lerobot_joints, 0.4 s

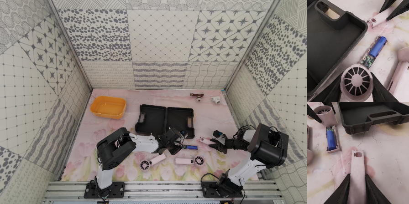R joints -33 102 42 -39 -48 -103, 254 -323 16, 33 68 -66, 90 -43 1, 32. L joints -60 110 60 0 -1 1, 237 -94 36, 32 -55 -77, -86 -51 0, 58. Camera -120 62 886, 64 -1 -77, -1 -100 1
{"right_j1.pos": -33.2, "right_j2.pos": 101.8, "right_j3.pos": 41.9, "right_j4.pos": -38.8, "right_j5.pos": -48.4, "right_j6.pos": -102.9, "right_grip.pos": 35, "left_j1.pos": -59.5, "left_j2.pos": 110.0, "left_j3.pos": 59.6, "left_j4.pos": -0.3, "left_j5.pos": -0.6, "left_j6.pos": 1.1, "left_grip.pos": 64}

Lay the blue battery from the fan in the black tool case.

{"right_j1.pos": -33.9, "right_j2.pos": 101.8, "right_j3.pos": 41.5, "right_j4.pos": -39.5, "right_j5.pos": -49.2, "right_j6.pos": -103.3, "right_grip.pos": 49, "left_j1.pos": -59.5, "left_j2.pos": 110.0, "left_j3.pos": 59.5, "left_j4.pos": -0.2, "left_j5.pos": -0.6, "left_j6.pos": 1.1, "left_grip.pos": 45}
